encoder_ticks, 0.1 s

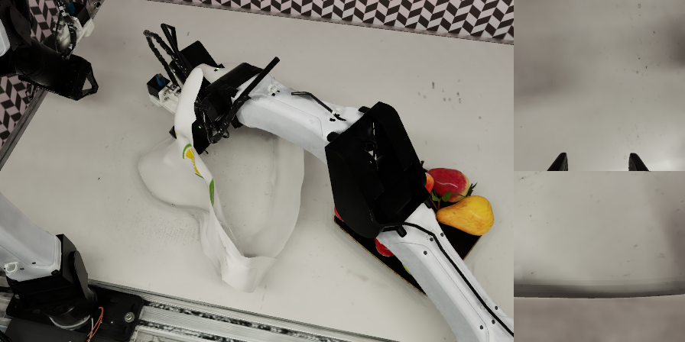R joints 55 151 132 -40 -9 -12, 339 222 17, 18 49 -85, 93 -36 -2, 38. L joints 23 87 63 -40 15 30, 346 403 120, 48 -9 -87, -19 -98 0, 40. Camera -129 -12 690, 53 11 -84, 20 -98 -1
2670,3761,3547,1597,1947,1909,38,2314,3043,2768,1589,2222,2388,40

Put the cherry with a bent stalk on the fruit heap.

2687,3577,3363,1603,1979,1962,32,2314,3043,2768,1589,2222,2388,40
